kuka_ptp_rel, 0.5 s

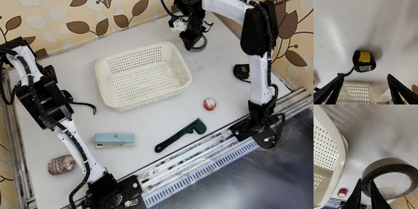R joints 10 119 106 -75 0 -13, 402 -229 108, 4 1 -100, 41 -91 1, 17. L joints 9 141 136 -88 10 -76, 465 353 72, -1 -18 -98, 100 -6 0, 92. Camera -167 217 811, 45 -23 -86, -45 -89 0

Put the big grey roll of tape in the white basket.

R: PTP_REL {A1 15.91, A2 1.00, A3 10.13, A4 -2.74, A5 0.59, A6 -2.91}
R: GRIP(0.2)
